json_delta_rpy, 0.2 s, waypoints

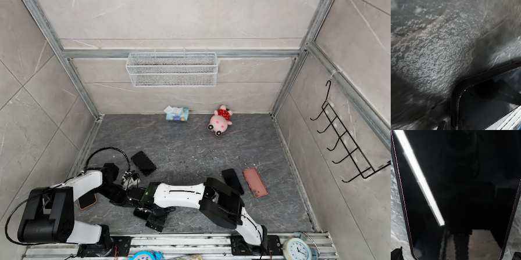R 109 81 25, -1 -1 -100, 94 -33 -1, 87. L 159 220 23, -17 -52 -84, -26 -80 55, 12. Camera -117 -57 888, 64 -1 -77, -1 -100 0

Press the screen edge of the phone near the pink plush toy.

{"right": {"position": {"x": -0.4, "y": -1.1, "z": -3.6}, "rotation": {"roll": -0.7, "pitch": -0.1, "yaw": 0.0}}, "left": {"position": {"x": 0.0, "y": 0.0, "z": -0.1}, "grip": 0.12}}
